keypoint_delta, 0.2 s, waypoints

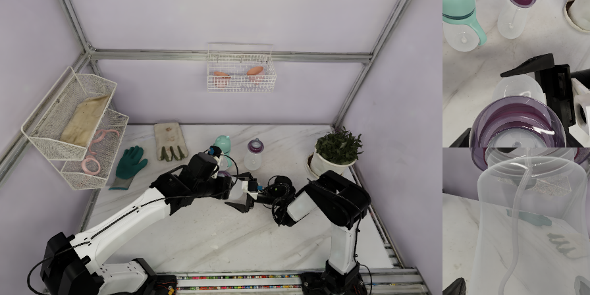R 50 745 430, -98 2 18, 16 -31 94, 92. L 15 655 407, 48 70 54, 87 -28 -41, 68. Camera 870, 2 76 65, 100 -2 0

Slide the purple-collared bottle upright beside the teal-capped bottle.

R500499500499500498502497506 L499501499464514516535491483
